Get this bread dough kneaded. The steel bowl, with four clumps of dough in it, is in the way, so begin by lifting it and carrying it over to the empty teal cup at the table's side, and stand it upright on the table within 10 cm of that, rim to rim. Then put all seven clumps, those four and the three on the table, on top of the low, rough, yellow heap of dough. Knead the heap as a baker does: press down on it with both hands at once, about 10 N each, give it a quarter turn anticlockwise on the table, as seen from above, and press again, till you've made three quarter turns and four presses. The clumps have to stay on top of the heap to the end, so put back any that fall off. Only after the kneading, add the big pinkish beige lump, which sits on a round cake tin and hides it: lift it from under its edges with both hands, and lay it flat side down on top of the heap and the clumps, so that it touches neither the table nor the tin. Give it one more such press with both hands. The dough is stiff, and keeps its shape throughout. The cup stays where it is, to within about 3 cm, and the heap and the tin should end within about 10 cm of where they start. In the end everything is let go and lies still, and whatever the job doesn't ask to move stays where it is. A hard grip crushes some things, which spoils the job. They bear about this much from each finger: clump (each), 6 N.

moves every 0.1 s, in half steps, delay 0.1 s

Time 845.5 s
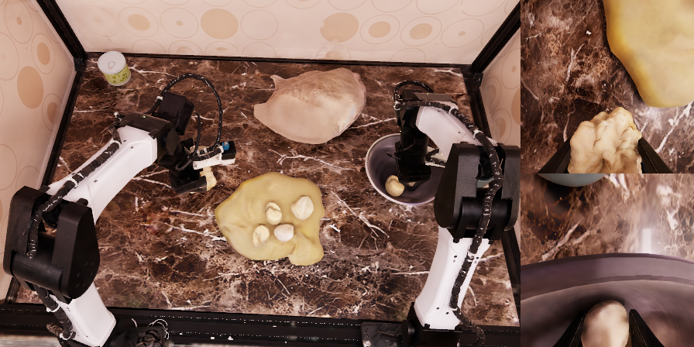C565 R592712343526594480493481402039 L465698339527596508523501403057

R500498498
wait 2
L500504498
L500504498
R500498498500500500494 L500504498
R500498498500500500494 L500504498
L500504498
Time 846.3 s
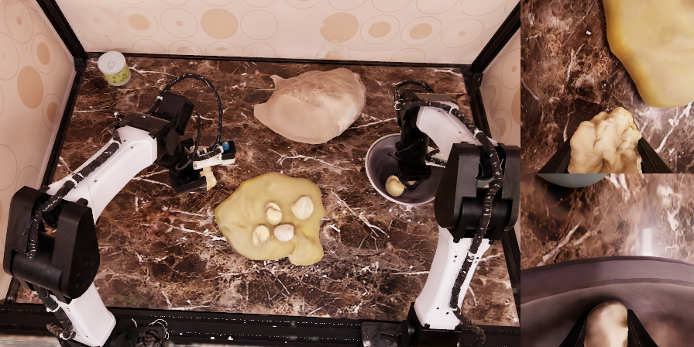C565 R592712343526595480492481402034 L465698339527596508523501403057

L500504498
L500504498
L500504498
L500504498
L500504498
L500504498
L500504498
L500504498
L500504498
L498504498
L498504498
L500504498
L500504498
hold
L500504498
L500502498
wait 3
R496476502 L530498498498488500500
R494454504 L560494498498476500500
R494452506 L556494500500476500500
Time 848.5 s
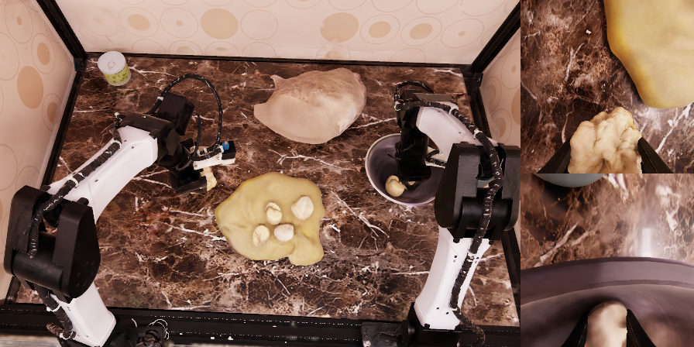C565 R592712342525594479492480402032 L466699338527596507525500403057

R492436505 L571486507504472502500
R490426499 L574478519508464501500
R490422495 L578476524508460501500
R489418485 L588474524510458501500
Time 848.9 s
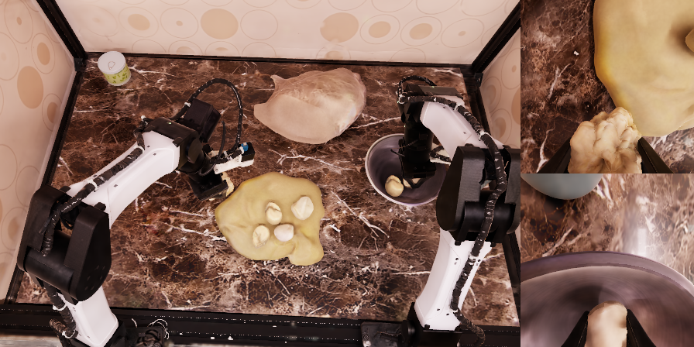C565 R592705341525594477491478403032 L477699335526596506536496407057

R486420475 L586474526510454501500
R486426469 L580474526510454501500
R486450479 L582474526510454501500
R487474489 L584474524508452501500
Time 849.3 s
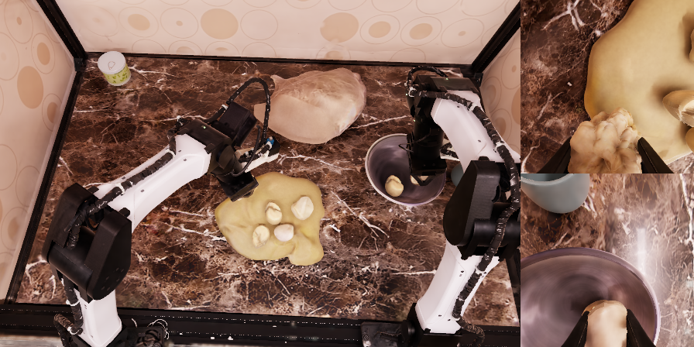C565 R592694337525595479491481402032 L491698336523597511552497414057

R490494497 L580474520508454501500
R490500503 L581478514508454501500
R490500505 L575482513506454504500
R490500505 L569484513506456504500
